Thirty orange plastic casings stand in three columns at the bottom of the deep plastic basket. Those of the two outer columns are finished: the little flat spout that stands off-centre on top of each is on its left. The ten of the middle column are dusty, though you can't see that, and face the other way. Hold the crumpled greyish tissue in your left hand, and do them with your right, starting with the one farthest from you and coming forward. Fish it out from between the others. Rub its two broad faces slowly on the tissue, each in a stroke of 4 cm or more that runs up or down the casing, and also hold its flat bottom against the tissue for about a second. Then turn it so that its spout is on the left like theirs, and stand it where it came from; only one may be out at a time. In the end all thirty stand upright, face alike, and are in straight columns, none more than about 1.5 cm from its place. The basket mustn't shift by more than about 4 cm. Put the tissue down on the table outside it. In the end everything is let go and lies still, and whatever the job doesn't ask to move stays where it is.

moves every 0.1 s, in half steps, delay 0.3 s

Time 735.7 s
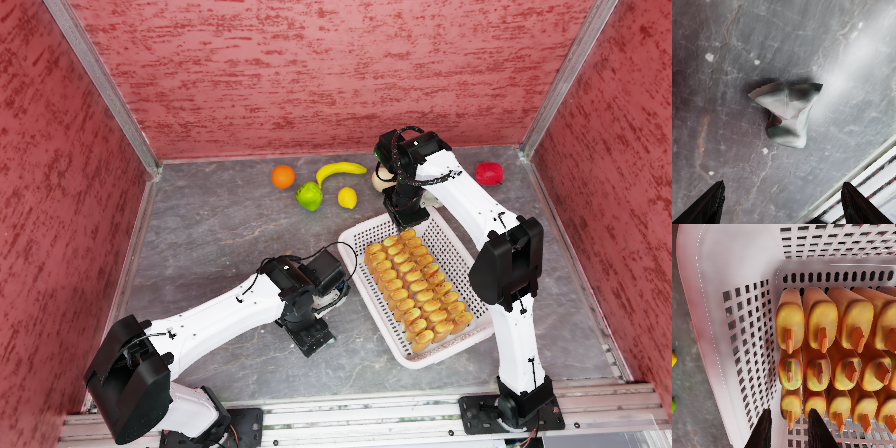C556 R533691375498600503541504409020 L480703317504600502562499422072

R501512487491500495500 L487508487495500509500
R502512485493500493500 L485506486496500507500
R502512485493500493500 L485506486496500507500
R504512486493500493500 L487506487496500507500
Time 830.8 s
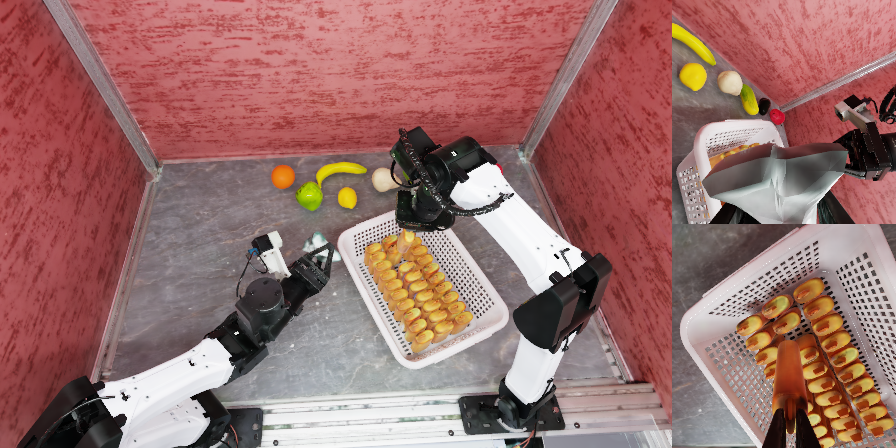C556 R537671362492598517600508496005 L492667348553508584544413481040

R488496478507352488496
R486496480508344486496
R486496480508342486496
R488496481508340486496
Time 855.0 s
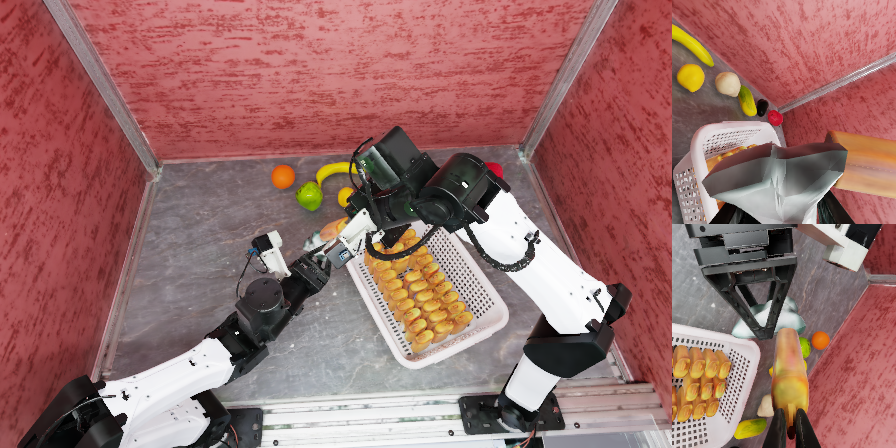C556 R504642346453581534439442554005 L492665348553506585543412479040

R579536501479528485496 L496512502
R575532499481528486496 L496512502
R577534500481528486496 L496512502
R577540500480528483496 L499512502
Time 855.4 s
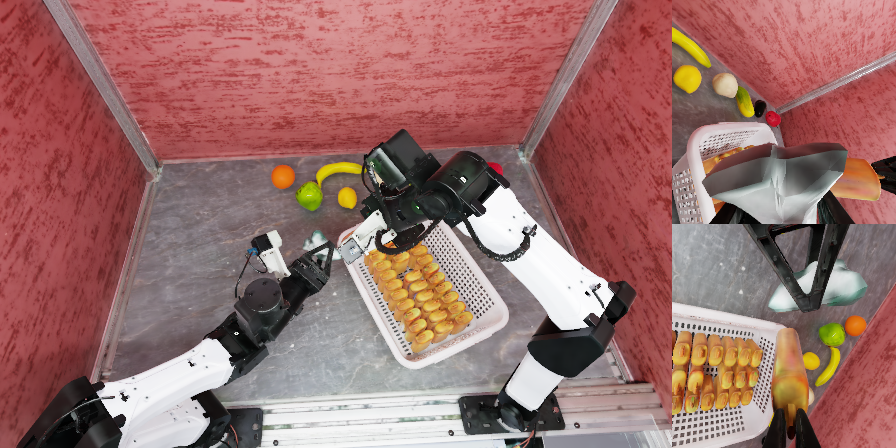C556 R514652348464589529441455567005 L492665348553506585543412479040

R573538500482526484496 L499510502
R573540500480526483496 L499508502
R573548503479528480496 L499506502
R569546502479528480496 L499504502
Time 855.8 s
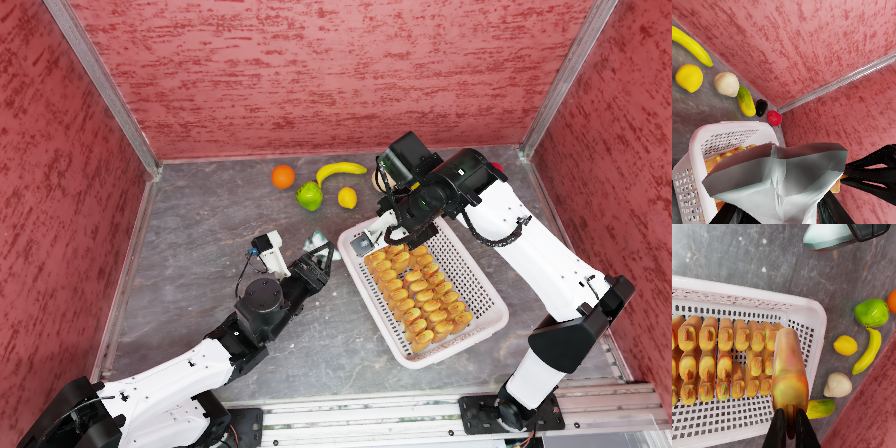C556 R523660351475594523447466578005 L492666348553507585543412480040

R564544502478536482496
R558536501482540484496
R547520496487534487496
R536506491486566496496
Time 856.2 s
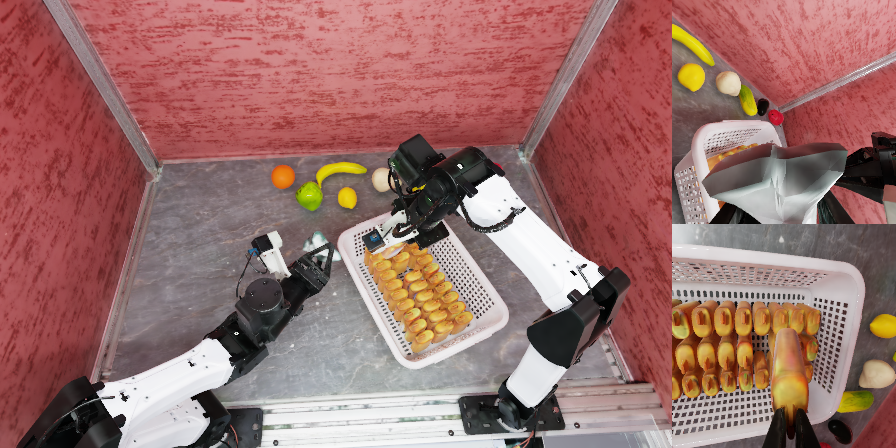C556 R532669354484597516456478587005 L492666348553508585544412481040

R526496488486600503496
R523492486483630508496
R523492486482646510496
R522490488481654512496
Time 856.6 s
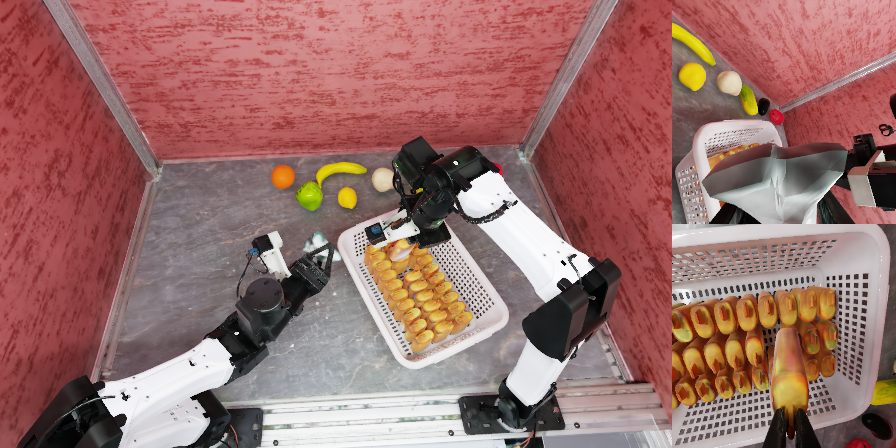C556 R535672355487598513480485597005 L492666348553508584544412481040

R522490488481658512496
R522490488480660514496
R522490488480662514496
R522490488480662514496
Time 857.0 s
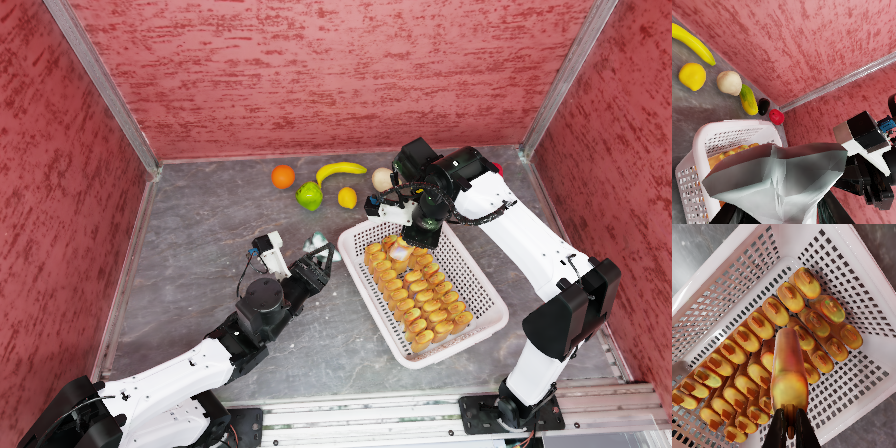C556 R535673355487598512546495588005 L492666348553508584544412481040

R522488488480662514496
R522488488483662513496
R522488488483662513496
R522488488483660513496
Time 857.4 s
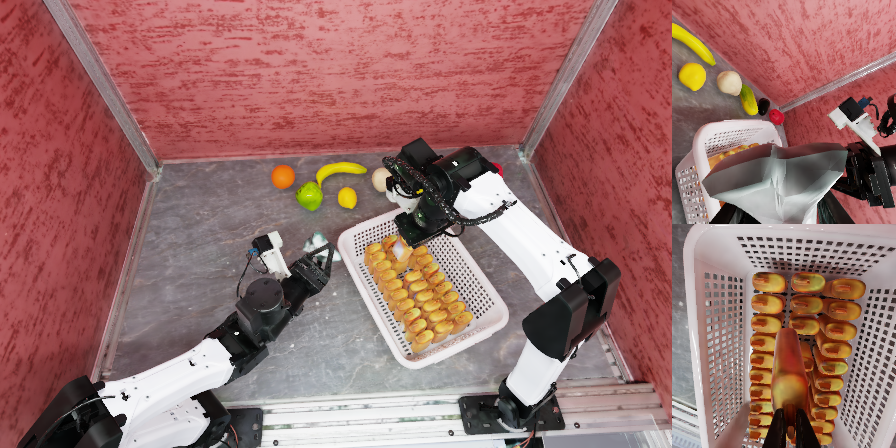C556 R535673355488599512594508533005 L492666348553508584544412481040

R519486488483660516496
R519486488483660516496
R519486488483660516496
R517496492489618507496
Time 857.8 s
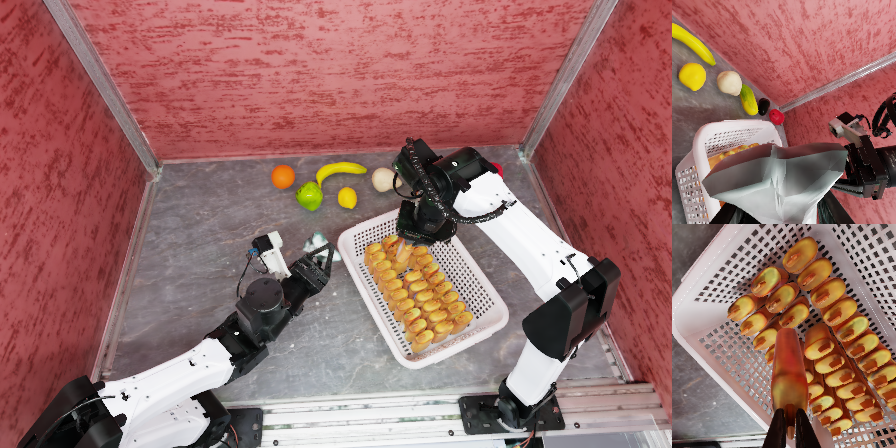C556 R536673355488599511590515459005 L492666348553508585544412481040

R515506495492576502496
R514512497495540497496
R513506498499522494496
R513506498500514493496
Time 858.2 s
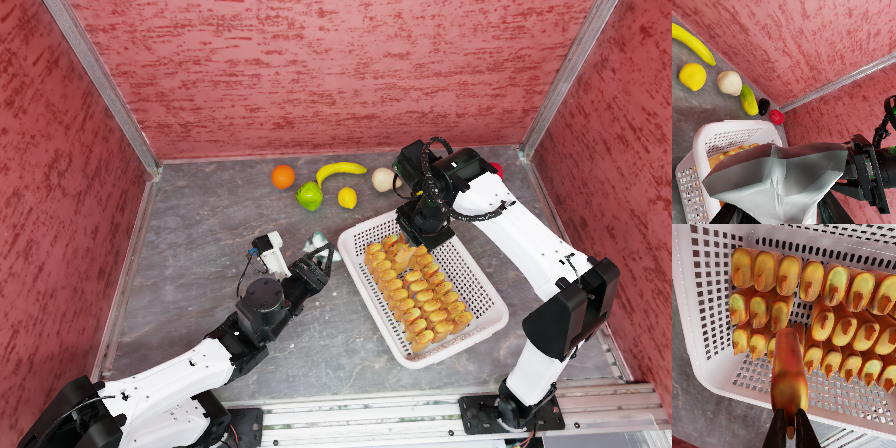C556 R536675354488599510550514415005 L492666348553508585544412481040

R514506497498510492496
R517510496498508492496
R516510493496506491496
R516510493496504491496
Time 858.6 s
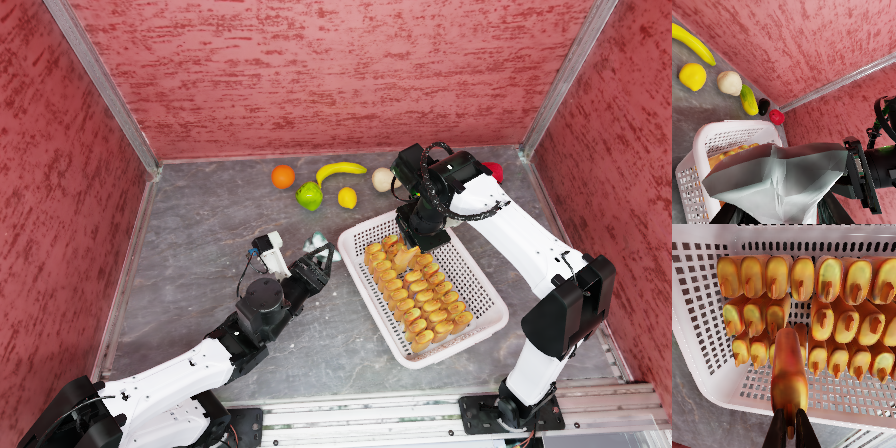C556 R536677355489599509543513411005 L492666348553508585544412481040

R516506493499504490496
R516502493499504490496
R516496493501504491496
R518492494501504491496
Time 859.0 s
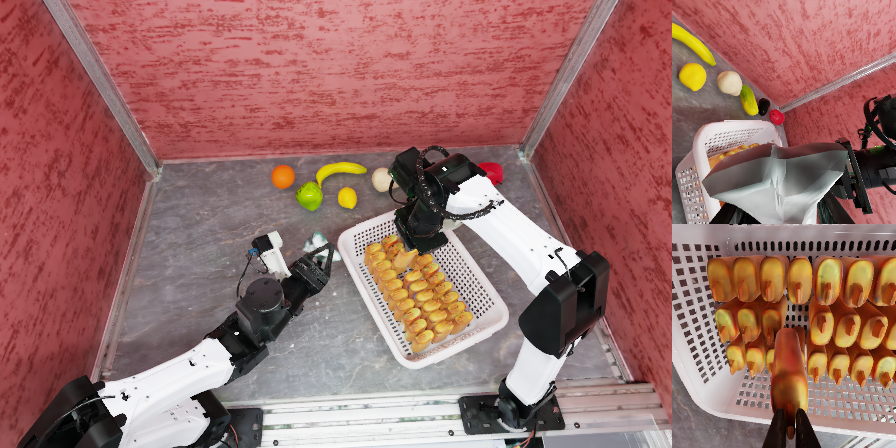C556 R535680355490599507543511410005 L492666348553508585544412481040

R518490494502504492496
R519490493501504491496
R519490493501504491496
R518490494502504492496
R517490496501504494496
R512490496
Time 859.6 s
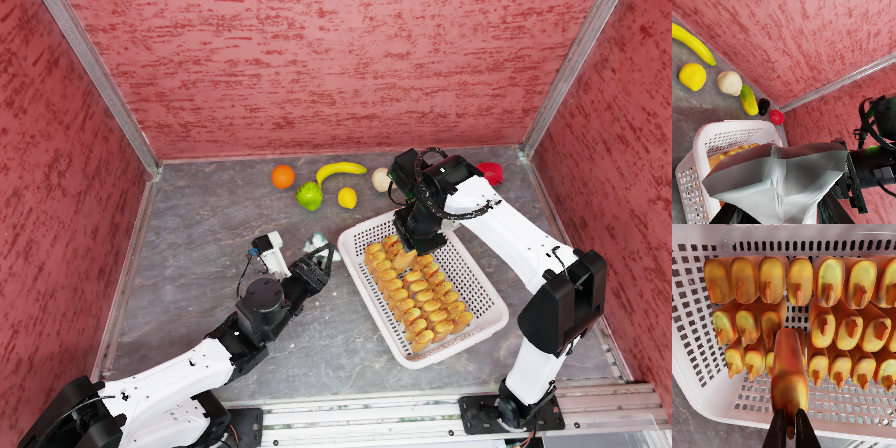C556 R536681355490599507542510410005 L492666348553508585544412481040

R508490498
R503488499
R500488500
R499488502
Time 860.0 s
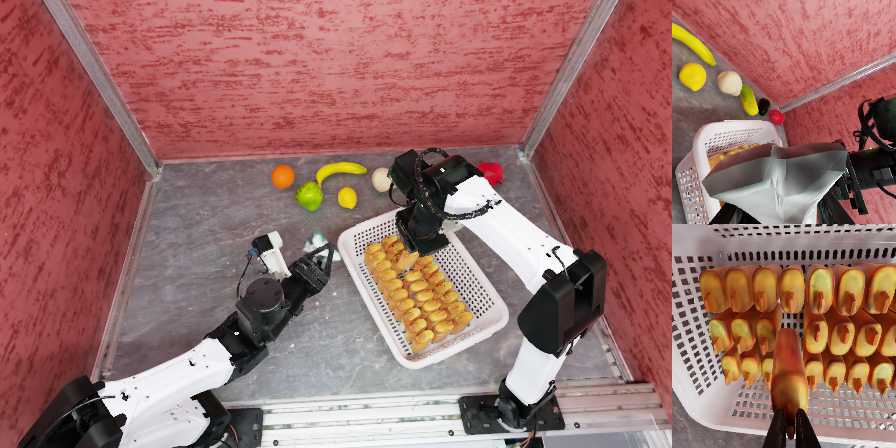C556 R537681354494600506541508409005 L492666348553508585544412481040

R498490503
R498492503
R497496501
hold
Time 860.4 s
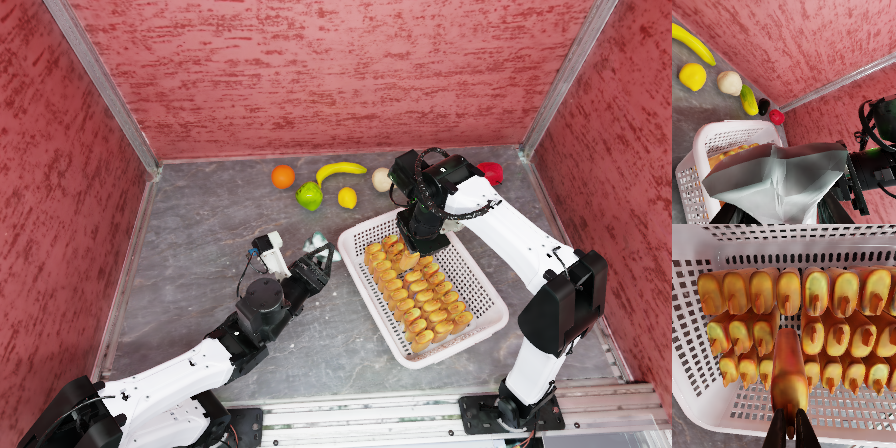C556 R538681354494600507541509409005 L492666348553508585544412481040

hold
hold
hold
R501512503497500498496
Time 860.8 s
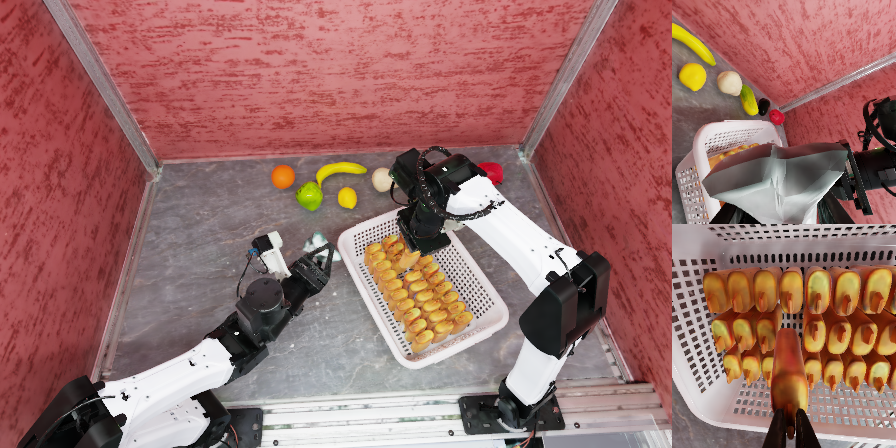C556 R538680354494600507541509409005 L492666348553508585544412481040

R501524506493500496496
R499538506490500494496
R498552508486500492496
R495566511483500490496
R495574511484500488496
R496576510489500491496
R496574507494500491496
R501564503495500492496
R500560504495500492496
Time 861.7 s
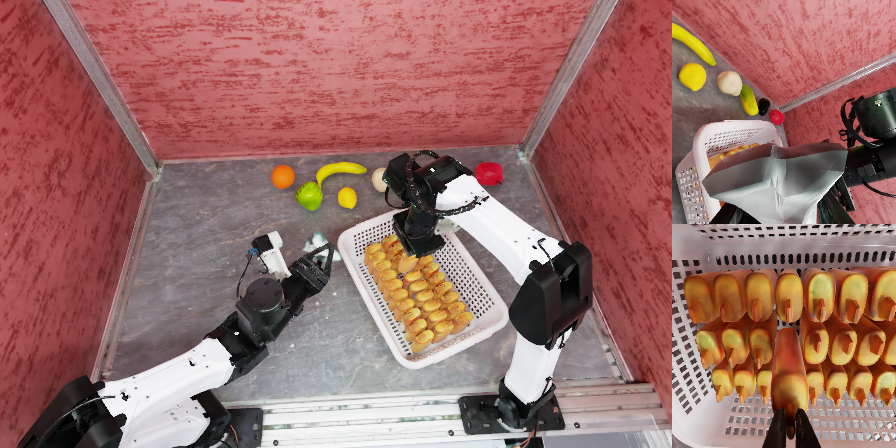C556 R537687356497600502541503409005 L492666348553508585544412481040

R501556503495500492496
R500556500494500491496
R501554498494500491496
R500552496493500493496
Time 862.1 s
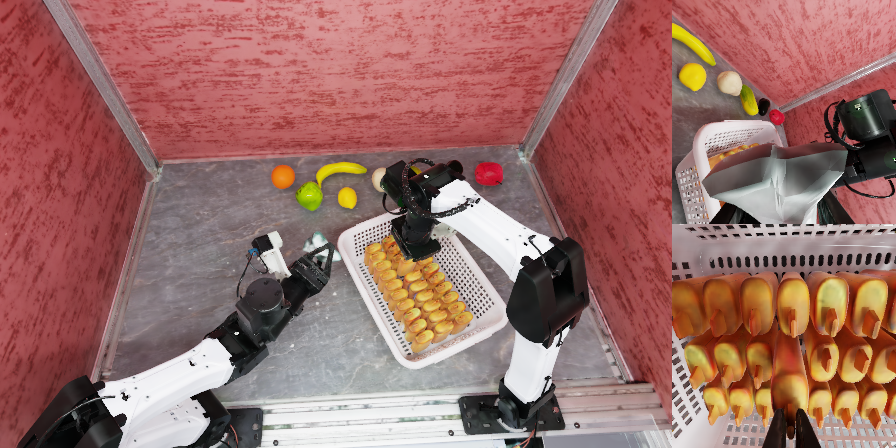C556 R537693356498600502541503409005 L492666348553508585544412481040

R502552492493500493496
R502550492493500493496
R500542493493498493496
R498534496494498494496
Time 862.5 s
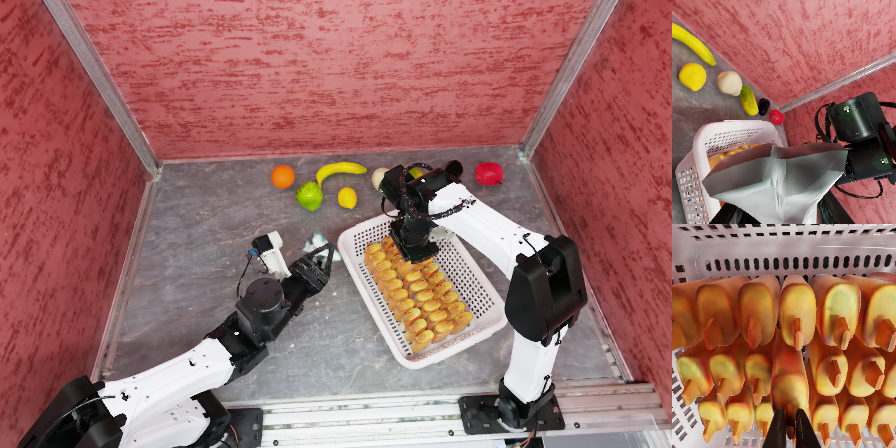C556 R537696357499600502541502409005 L492666348553508585544412481040

R498532496494498494496
R500532496493500493496
R501532494493500493496
R501532494493500493496
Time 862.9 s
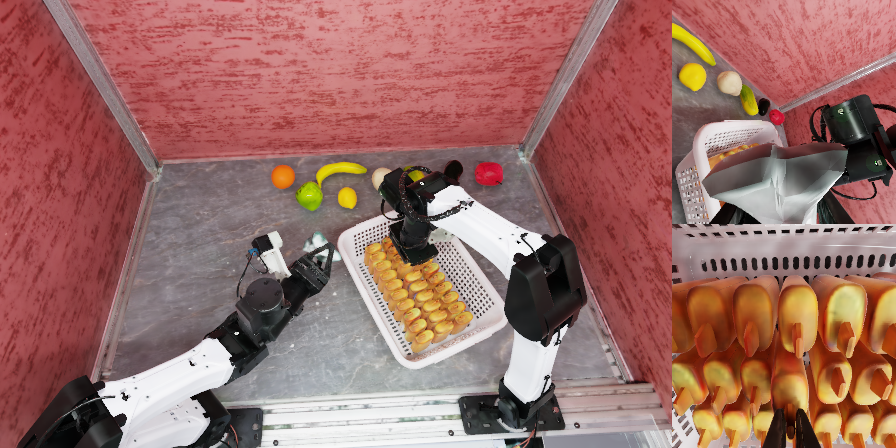C556 R537697357499600502541503409005 L492666348553508585544412481040

R501530494493500493496
R501530494493500493496
R501526494494498494496
R501516494
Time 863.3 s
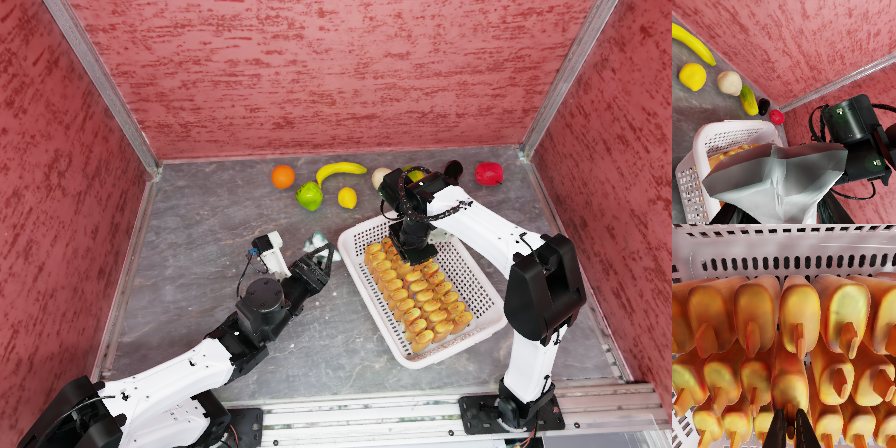C556 R537698357499600502541502409005 L492666348553508585544412481040

R502506497
hold
hold
hold
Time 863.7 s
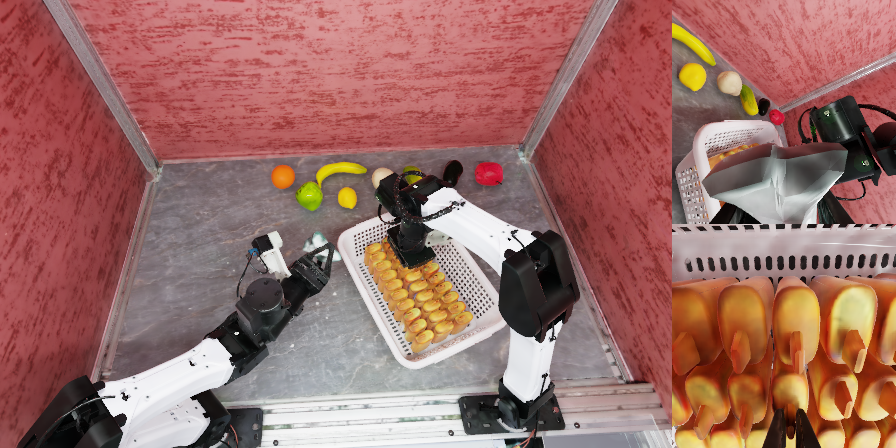C556 R537701356502600500541499409005 L492666348553508585544412481040

R501500498499500502515
R501500498499500502515
R501500498500500500511
hold
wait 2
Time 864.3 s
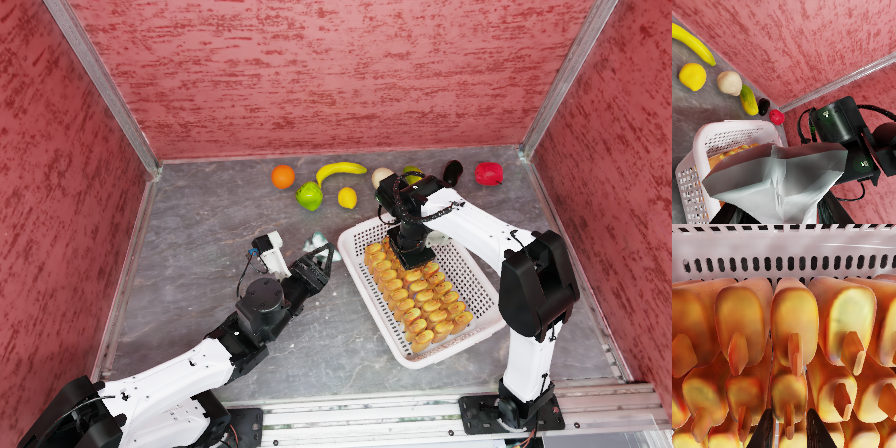C556 R537702356502600499541499409018 L492666348553508585544412481040

R501478498
R502458497
R509440494507500504500
R515426491512500507500
R530446478512500507500
R539468470510500506500
R535490474
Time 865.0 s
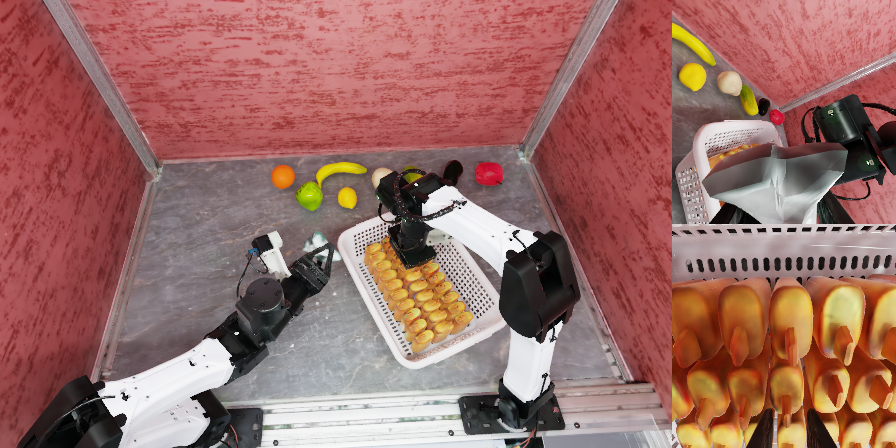C556 R537698356501600500541500409018 L492666348553508585544412481040

R519508493502500501500
R505514508
R500518507502498501500
R501520506500498500500
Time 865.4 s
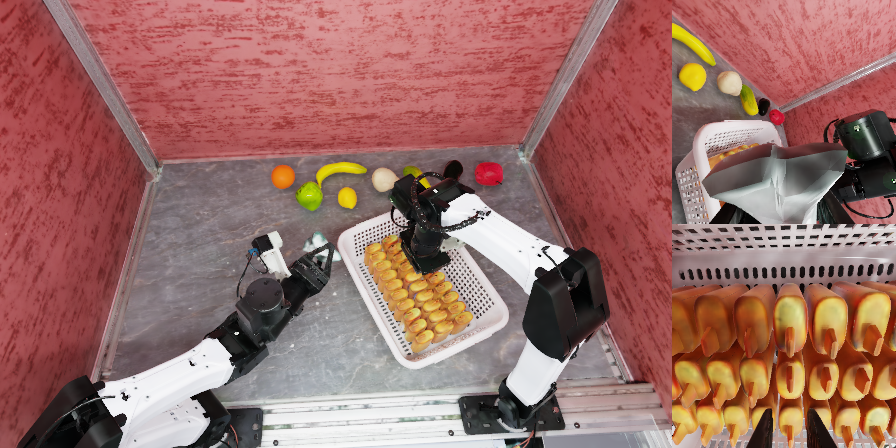C556 R542695350500600502541502409018 L492666348553508585544412481040

R500516507
R501518506498498499500
R502520504
R503522502
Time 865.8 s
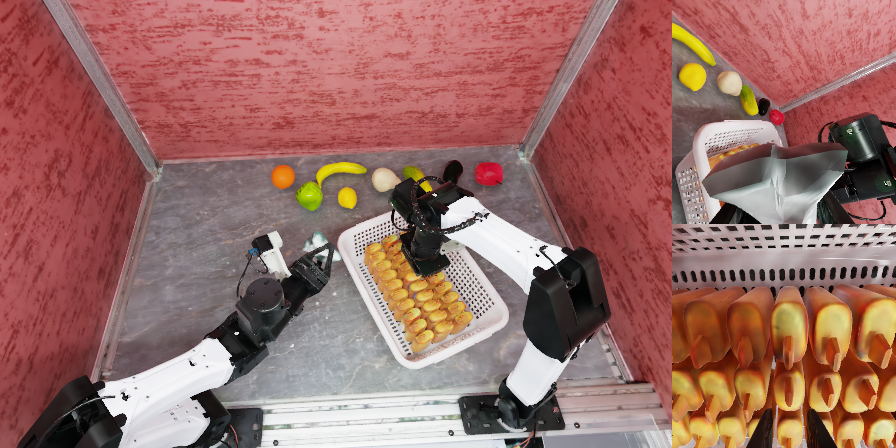C556 R542698351500600502541502409018 L492666348553508585544412481040

R504520500498500499500
R502512504
R501506506
R501504506
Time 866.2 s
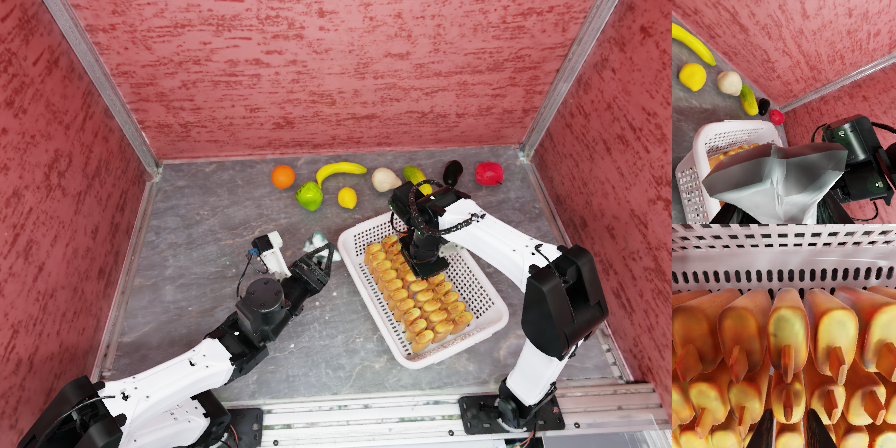C556 R542701350501600501541501409018 L492666348553508585544412481040

R501502506
R502502504
R502502504
R502500504
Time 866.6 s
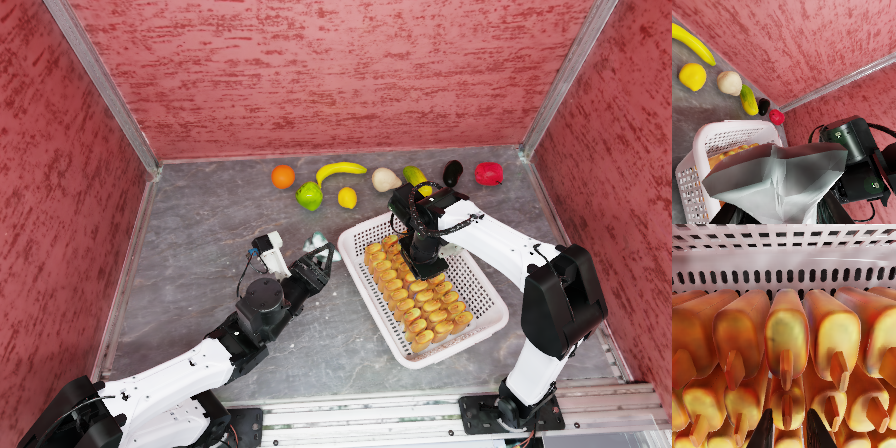C556 R542701350501600501541501409018 L492666348553508585544412481040

hold
hold
hold
hold
